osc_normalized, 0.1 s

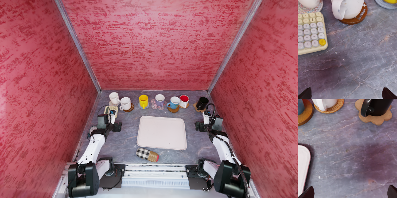R 295 -356 112, 70 0 -71, 0 -100 0, 93. L 295 301 111, 68 -13 -72, -18 -98 0, 92. Camera -149 37 928, 64 1 -76, 1 -100 0

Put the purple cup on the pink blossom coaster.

done
